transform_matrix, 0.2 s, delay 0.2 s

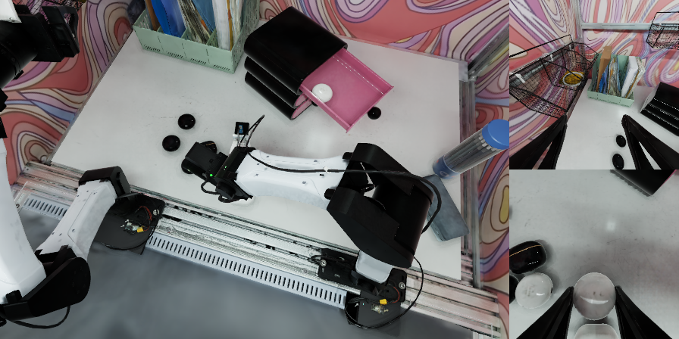R 170 38 43, 55 7 -83, 16 -99 3, 50. L 198 362 387, 93 23 -27, 24 -97 0, 72. Camera -96 -66 696, 38 10 -92, 28 -96 0
right matrix: 0.820 0.159 0.550 0.170 0.147 -0.987 0.066 0.038 0.554 0.027 -0.832 0.043; gripper: 0.050
left matrix: 0.265 0.242 0.933 0.198 0.069 -0.970 0.232 0.362 0.962 0.003 -0.273 0.387; gripper: 0.072

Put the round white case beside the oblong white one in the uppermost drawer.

right matrix: 0.829 0.038 0.558 0.222 0.011 -0.999 0.052 -0.013 0.560 -0.036 -0.828 0.150; gripper: 0.026
left matrix: 0.266 0.244 0.933 0.198 0.070 -0.970 0.233 0.362 0.961 0.004 -0.275 0.387
